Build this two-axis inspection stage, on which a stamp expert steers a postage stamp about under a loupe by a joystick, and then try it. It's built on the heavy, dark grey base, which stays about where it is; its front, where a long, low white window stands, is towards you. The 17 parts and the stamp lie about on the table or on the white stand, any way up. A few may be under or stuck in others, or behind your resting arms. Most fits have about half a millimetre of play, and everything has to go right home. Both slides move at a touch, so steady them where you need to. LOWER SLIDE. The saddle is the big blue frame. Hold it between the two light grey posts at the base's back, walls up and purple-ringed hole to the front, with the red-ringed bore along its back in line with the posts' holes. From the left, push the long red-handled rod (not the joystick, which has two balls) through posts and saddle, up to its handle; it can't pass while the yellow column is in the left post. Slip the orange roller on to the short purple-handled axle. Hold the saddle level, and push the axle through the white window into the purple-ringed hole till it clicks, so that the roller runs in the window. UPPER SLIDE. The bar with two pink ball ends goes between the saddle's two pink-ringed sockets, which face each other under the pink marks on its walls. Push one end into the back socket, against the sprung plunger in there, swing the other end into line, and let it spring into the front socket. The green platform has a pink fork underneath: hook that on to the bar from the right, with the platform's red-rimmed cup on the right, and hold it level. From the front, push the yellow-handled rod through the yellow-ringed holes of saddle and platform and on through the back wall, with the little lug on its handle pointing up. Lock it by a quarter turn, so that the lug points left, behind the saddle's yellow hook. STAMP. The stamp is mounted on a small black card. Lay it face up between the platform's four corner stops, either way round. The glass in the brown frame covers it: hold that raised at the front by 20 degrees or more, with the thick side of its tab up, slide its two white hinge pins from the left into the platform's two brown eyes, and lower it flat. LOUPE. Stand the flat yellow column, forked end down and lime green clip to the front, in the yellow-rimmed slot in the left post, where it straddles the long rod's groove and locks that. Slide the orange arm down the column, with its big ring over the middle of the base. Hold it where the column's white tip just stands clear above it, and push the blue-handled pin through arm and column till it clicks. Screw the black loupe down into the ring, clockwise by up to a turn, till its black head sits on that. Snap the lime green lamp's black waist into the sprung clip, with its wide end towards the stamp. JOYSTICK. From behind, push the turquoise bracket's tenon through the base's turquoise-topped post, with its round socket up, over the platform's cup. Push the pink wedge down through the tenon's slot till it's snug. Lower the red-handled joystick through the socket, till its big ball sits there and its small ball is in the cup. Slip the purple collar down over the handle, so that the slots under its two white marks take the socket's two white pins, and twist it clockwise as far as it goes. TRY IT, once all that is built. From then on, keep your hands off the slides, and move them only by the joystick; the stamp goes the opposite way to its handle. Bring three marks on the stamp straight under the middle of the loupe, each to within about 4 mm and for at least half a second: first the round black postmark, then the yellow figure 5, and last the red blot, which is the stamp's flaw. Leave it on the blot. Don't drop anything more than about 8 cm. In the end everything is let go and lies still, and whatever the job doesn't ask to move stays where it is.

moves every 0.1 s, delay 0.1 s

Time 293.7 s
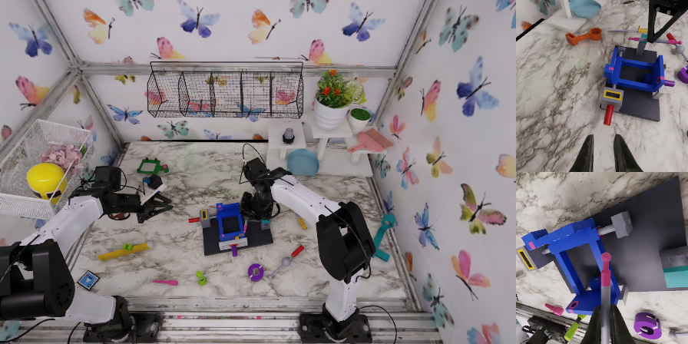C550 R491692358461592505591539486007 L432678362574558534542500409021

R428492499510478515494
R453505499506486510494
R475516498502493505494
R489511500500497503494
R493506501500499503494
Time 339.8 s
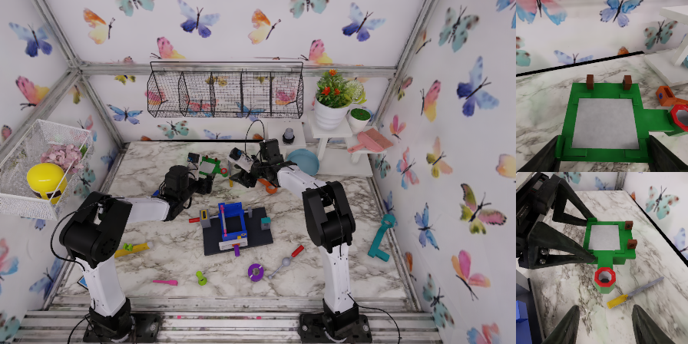C550 R480685401419550532530488595049 L453690406529538588595499469078

L499504500
L499504500
L499504500
L500504500
L500504500
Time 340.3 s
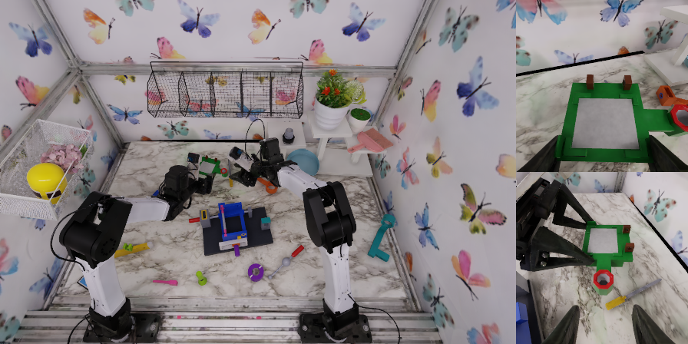C550 R480683401419549533530487594049 L452690406529538588595499469078

L500503500
L500502500
L500502500
hold
hold
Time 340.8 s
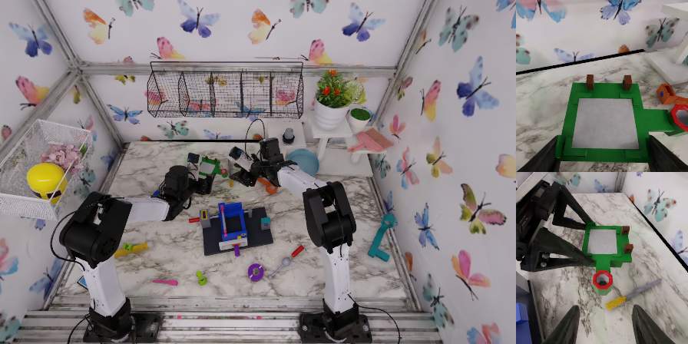C550 R480683401419549533530487594049 L452691405529539587595499469078

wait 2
R497504502500501499500
R494507504500502499500
R492508505501502499500
R492510507501503499500
R495512507
R496515506
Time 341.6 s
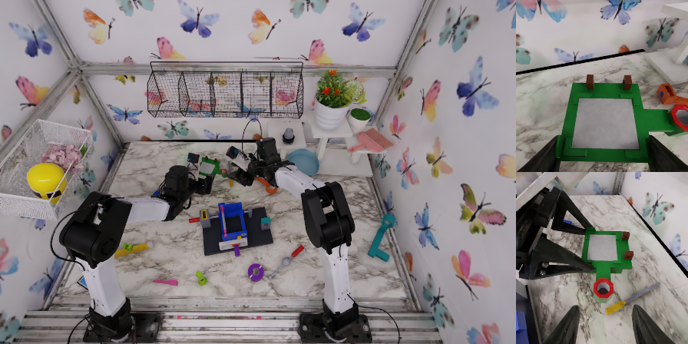C550 R477682402420549535532485594049 L452691405529539587595499469078

R496519504497501498500
R494522503497500498500
R494523502496500498500
R497526501495500498500
R499527502495501498500
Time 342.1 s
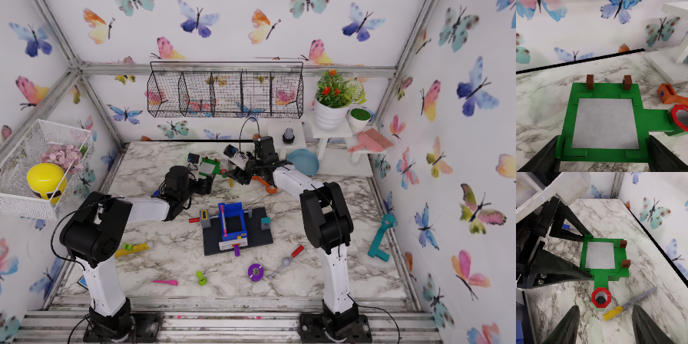C550 R475681402420547536532484593049 L452691405529539587595499469078

R500525502496501498500
R500525502496501498500
R500525502496500498500
R501523501496500498500
R501515500497500498500
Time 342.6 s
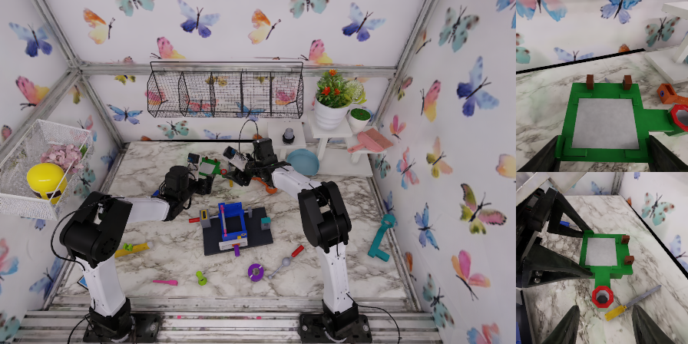C550 R475685403420549535532486594049 L452691405529539587595499469078

R501505500
hold
hold
hold
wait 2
R501498500
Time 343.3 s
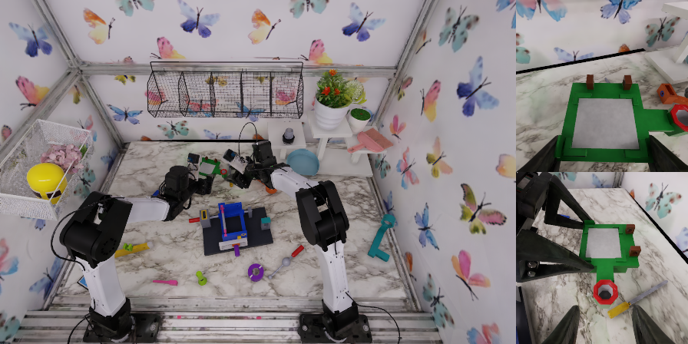C550 R475688403421551534532487594049 L452691405529539587595499469078

R501497500
R500497501
R500497501
R500497501
R500498501
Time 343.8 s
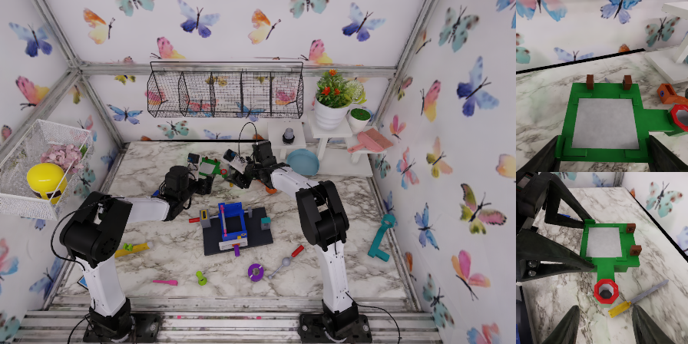C550 R475688402421551534532488594049 L452691405529539587595499469078

R500498501
R500498501
R500498500
hold
R496501502
R492502504501500501500
R489504505
R488508504
R488513502
R488515501
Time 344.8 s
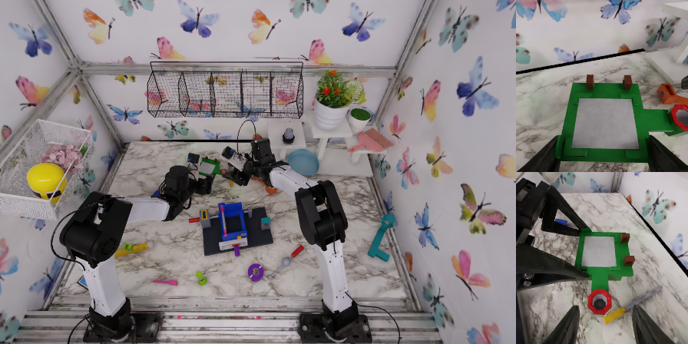C550 R473686404421549535532485593049 L452691405529539587595499469078

R488514502
R488512503
R490511503
R492510501
R494509500
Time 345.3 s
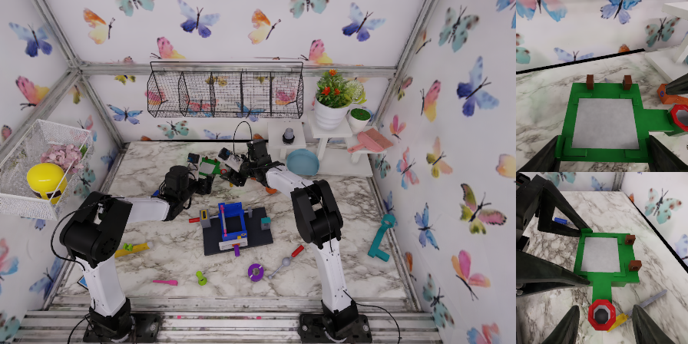C550 R471688405421550535532485594049 L452691405529539587595499469078

R495508500
R495508500
R495508500
R496508499
R497506499
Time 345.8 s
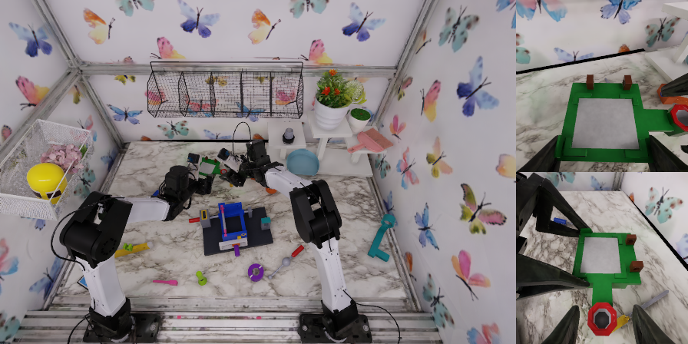C550 R470689405421550535532486594049 L452691405529539587595499469078

R499502500
hold
hold
R501500500500500501460
R501501500500500501460
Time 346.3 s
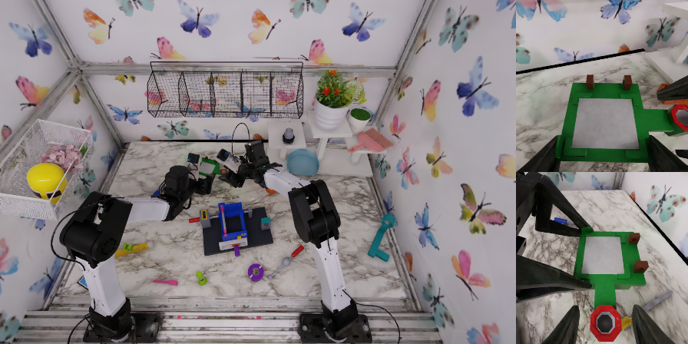C550 R469690405420550535532487594040 L452691405529539587595499469078

R501501500500500500470
R501502500500501500477
R501501500500501500477
R501501500500500500477
R501501500
R501501500
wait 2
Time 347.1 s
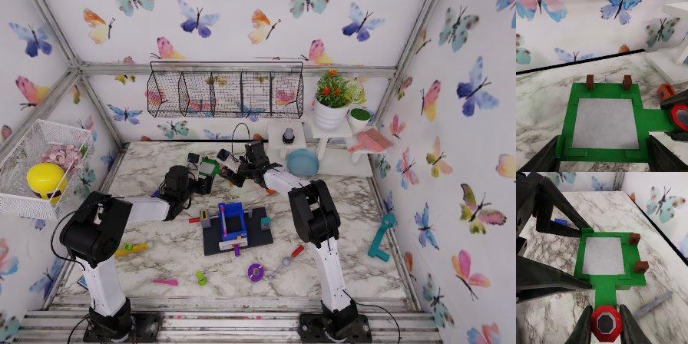C550 R469690405420549535532487594024 L452691406529539587595499469078

hold
hold
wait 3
L501501500500500500519
L501500500500500500519
L500500500500500500517
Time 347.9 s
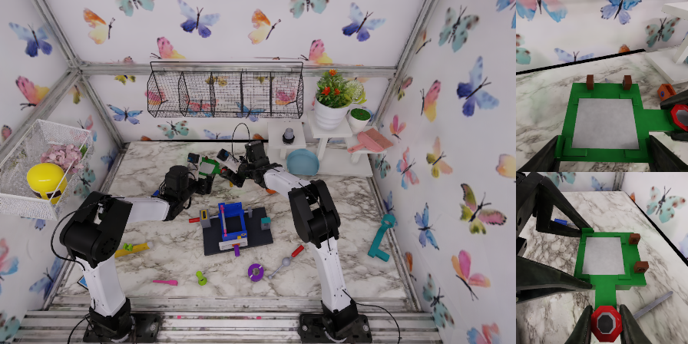C550 R469690405420550535533487594024 L452691406529539588595499469086

L500504499
R499496500 L500506498
R500496500 L500506498
R499496500 L500506498
R499496500 L500506498
R499496500 L499506498
R499496500 L499505498
R499496500 L499505498
